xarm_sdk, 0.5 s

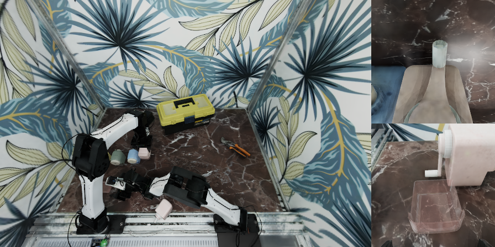R 155 289 25, 4 92 -39, 100 -4 0, 76. L 336 157 83, -20 2 -98, -1 -100 -2, 53. Camera -42 -63 801, 62 -2 -78, -1 -100 1
right.set_servo_cartesian([154.7, 289.1, 25.5, 179.6, -67.1, 88.0])
right.set_gripper_position(693)
left.set_servo_cartesian([336.0, 157.2, 83.5, -178.7, 11.8, -0.3])
left.set_gripper_position(487)

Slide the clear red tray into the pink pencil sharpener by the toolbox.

right.set_gripper_position(700)
left.set_servo_cartesian([328.0, 152.1, 76.9, -179.6, 14.5, 0.0])
left.set_gripper_position(116)
